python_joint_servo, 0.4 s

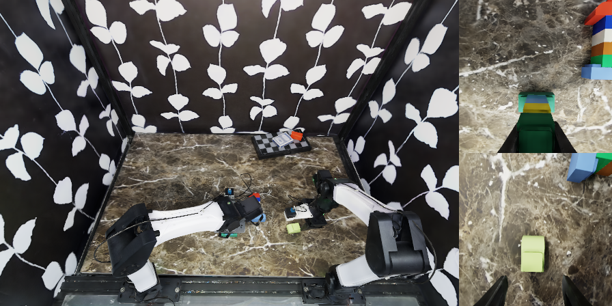R joints 5 87 50 -55 -20 -97, 225 -233 66, -6 33 -94, 99 17 0, 57. L joints -62 95 66 -51 -18 -61, 200 44 100, 34 1 -94, 1 -100 -1, 31. Camera -125 52 898, 64 -1 -77, 0 -100 1
right.servo_j([0.081, 1.516, 0.871, -0.964, -0.342, -1.690])
right.gripper.move(0.057)
left.servo_j([-1.075, 1.659, 1.149, -0.892, -0.323, -1.057])
left.gripper.move(0.031)

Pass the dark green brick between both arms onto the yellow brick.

right.gripper.move(0.058)
left.servo_j([-1.073, 1.689, 1.153, -0.897, -0.321, -1.056])
left.gripper.move(0.000)
